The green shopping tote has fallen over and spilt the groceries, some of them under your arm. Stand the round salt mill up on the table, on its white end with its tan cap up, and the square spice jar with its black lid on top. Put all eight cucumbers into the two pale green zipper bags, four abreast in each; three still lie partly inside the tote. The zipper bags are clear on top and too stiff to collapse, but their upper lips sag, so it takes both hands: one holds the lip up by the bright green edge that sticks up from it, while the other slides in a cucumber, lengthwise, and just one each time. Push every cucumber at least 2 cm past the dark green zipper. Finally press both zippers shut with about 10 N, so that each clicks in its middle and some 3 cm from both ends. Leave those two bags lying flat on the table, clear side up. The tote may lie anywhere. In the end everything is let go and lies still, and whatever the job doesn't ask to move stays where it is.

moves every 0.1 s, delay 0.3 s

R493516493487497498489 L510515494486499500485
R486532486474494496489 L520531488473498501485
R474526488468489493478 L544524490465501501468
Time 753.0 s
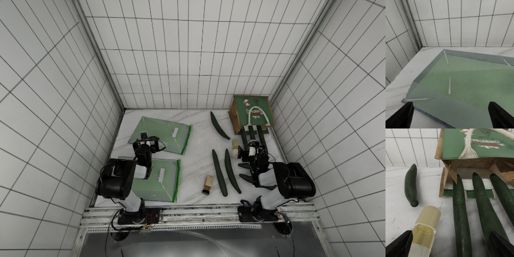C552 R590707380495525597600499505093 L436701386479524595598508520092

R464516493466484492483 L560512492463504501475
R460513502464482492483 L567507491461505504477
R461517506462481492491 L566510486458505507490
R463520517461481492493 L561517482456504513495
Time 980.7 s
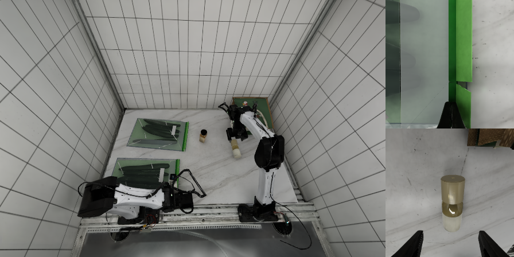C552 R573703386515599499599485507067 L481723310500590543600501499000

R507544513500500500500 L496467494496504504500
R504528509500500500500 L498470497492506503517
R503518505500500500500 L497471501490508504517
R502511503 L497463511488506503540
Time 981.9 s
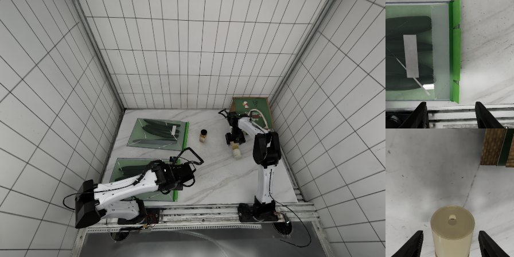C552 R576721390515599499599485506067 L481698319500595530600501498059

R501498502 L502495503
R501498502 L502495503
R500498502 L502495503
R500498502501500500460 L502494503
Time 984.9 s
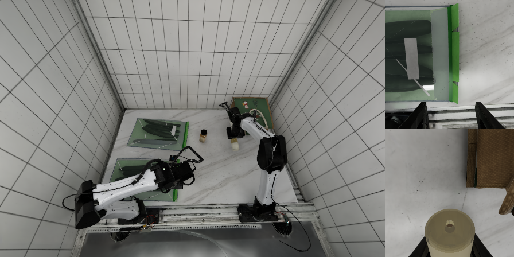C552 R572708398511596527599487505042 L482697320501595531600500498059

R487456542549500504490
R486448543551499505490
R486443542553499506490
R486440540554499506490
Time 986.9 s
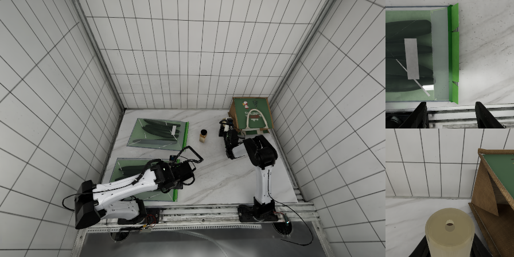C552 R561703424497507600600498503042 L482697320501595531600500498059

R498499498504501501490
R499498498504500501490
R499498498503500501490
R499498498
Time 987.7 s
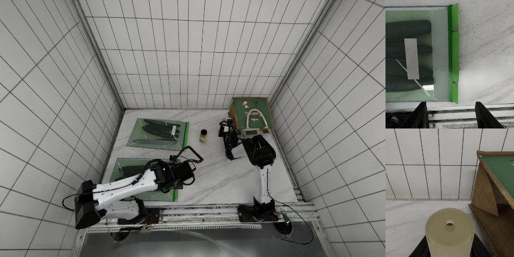C552 R560703424498504600600499502042 L482697320501595531600500498059

hold
hold
hold
R501493498506500500490
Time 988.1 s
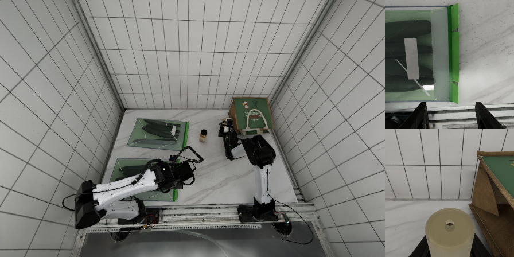C552 R560703424498504600600499502042 L482697320501595531600500498059

R501488496511500501490
R500491495511500501490
R500495496509500501490
R500499497504500500490
R499503499501500500490
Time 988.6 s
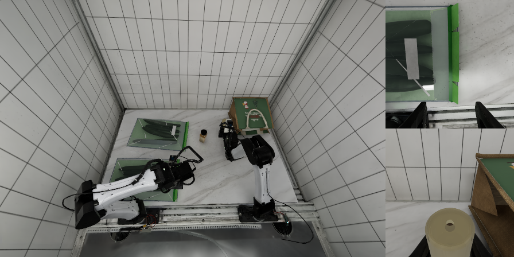C552 R560703423497500600600499503042 L482697320501595531600500498059

R499503500
R499503500
R499503500499500499528
R499503500499500499528
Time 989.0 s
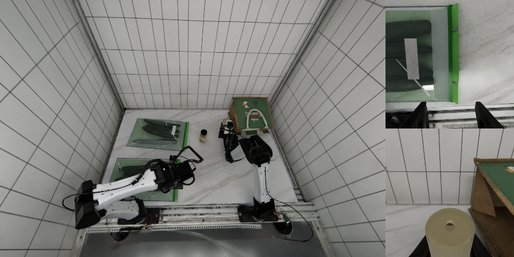C552 R561703422497495600600500503042 L482697320501595531600500498059

R501505500498501500522
R502510501495502499500
R504519487488503499500
R505526473482504498500
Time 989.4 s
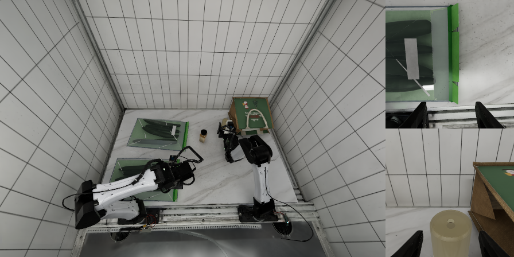C552 R561701422497492600600500503068 L482697320501595531600500498059

R505516452474503497506
R504494442472502498506
R500463455483500501508
R497451472493498503506
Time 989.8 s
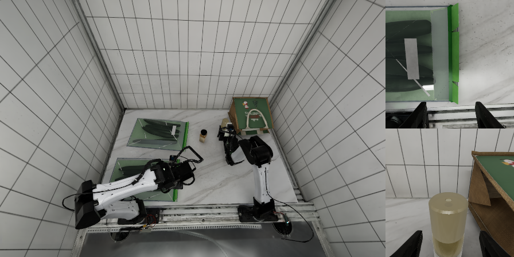C552 R562707416499502600600498501070 L482697320501595531600500498059

R499481487493499501500
R501511492489500498500
R500525495488500498500
R500521495490500498500
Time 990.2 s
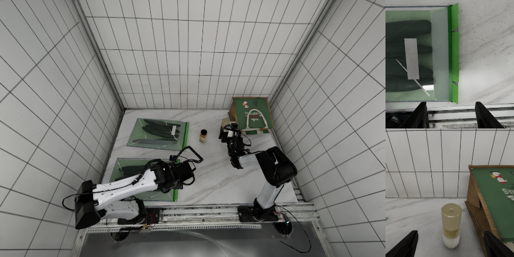C552 R561688404497507600600501503080 L482697320501595531600500498059

R501516496492500499500
R501515496493500499500
R501512497494500499500
R501507497496500500500
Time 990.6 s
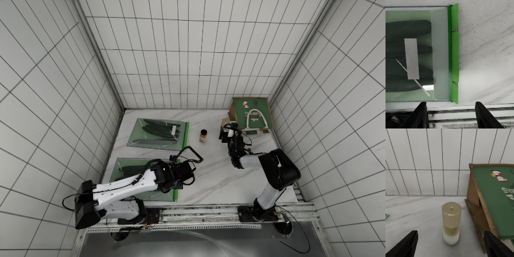C552 R561689403497512599600500503080 L482697320501595531600500498059

R501502498
R500499499
R500496500
R500495500
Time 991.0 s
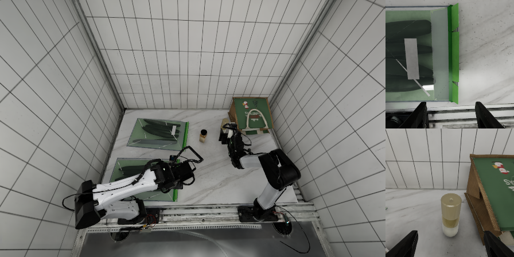C552 R561694402497518598600499503080 L482697320501595531600500498059

R500495500
R500497500
R500499501
hold
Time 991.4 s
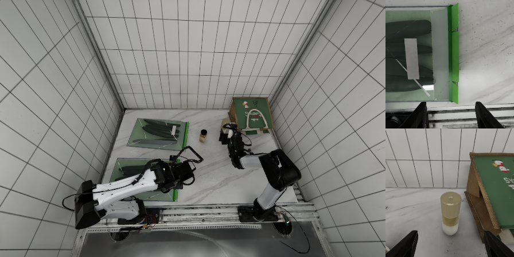C552 R561693402497518598600499503080 L482697320501595531600500498059

hold
hold
hold
hold
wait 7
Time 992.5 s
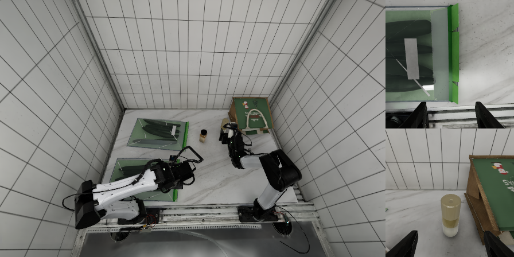C552 R561692402497517599600500503080 L482697320501595531600500498059

done
